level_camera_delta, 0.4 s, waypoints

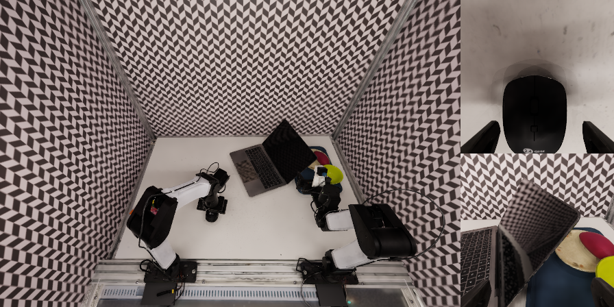R 344 748 478, -4 17 98, 100 4 3, 92. L -101 839 349, -1 100 0, 99 1 -17, 79. Camera 874, -2 78 63, 100 3 0

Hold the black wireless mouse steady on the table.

L497518499499502499499
